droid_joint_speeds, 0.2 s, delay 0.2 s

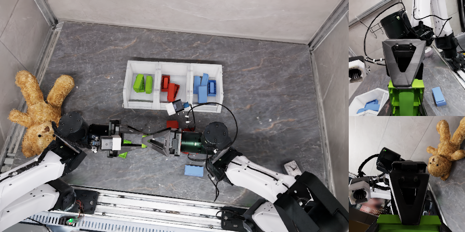R joints 46 82 27 56 -46 66, 173 41 225, -3 100 0, 42 1 -91, 63. L joints -25 62 14 46 63 27, 170 57 223, 3 -100 0, -90 -3 -43, 31. Camera -28 -41 878, 39 3 -92, 11 -99 2

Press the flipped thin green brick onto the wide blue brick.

[-0.07, -0.04, -0.03, -0.01, -0.07, 0.00, 0.46, 0.13, -0.09, -0.02, -0.10, 0.15, 0.03, 0.49]
